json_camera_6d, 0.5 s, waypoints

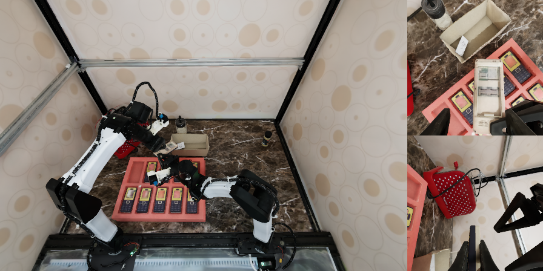R -194 96 795, -76 -48 43, 10 -75 -66, 14. L -201 32 789, 29 29 91, 77 49 -40, 64. Camera 885, 0 -64 -77
{"right": {"position": [-0.194, 0.096, 0.795], "rotation": [-0.637, 0.460, -0.619, 0.098, -0.748, -0.656], "gripper": 0.014}, "left": {"position": [-0.201, 0.032, 0.789], "rotation": [0.568, -0.819, 0.081, 0.769, 0.494, -0.405], "gripper": 0.064}}

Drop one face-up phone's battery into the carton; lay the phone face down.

{"right": {"position": [-0.196, 0.095, 0.787], "rotation": [-0.621, 0.709, -0.334, -0.122, -0.509, -0.852], "gripper": 0.000}, "left": {"position": [-0.187, 0.040, 0.778], "rotation": [0.551, -0.831, 0.069, 0.781, 0.485, -0.395], "gripper": 0.064}}
